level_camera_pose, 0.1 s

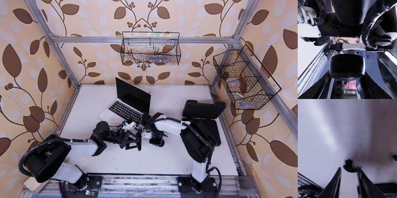R 44 856 356, 7 100 -2, 24 0 97, 33. L -61 697 286, 97 1 -22, 2 -100 2, 57. Camera 888, -1 77 63, 100 1 0
R511714339507600498524500597033 L485674321597501478502400502057

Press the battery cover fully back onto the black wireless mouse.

R511717339507600500522499598034 L485674321597501478502400502016
